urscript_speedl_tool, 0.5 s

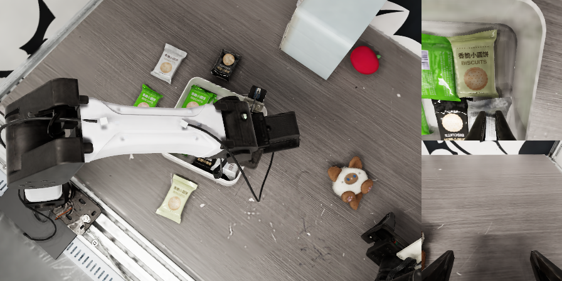R 391 710 -10, 58 49 65, 75 -2 -66, 85. L 55 718 167, 8 98 18, 92 0 -39, 9. Camera 763, 0 97 24, 100 0 0

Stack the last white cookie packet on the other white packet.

speedl(in_tool([0.000, 0.000, 0.000, 0.00, 0.00, 0.00]), a=5) # right
rq_move(0) # right
speedl(in_tool([-0.004, -0.044, 0.003, 0.00, 0.00, 0.00]), a=5) # left
rq_move(228) # left
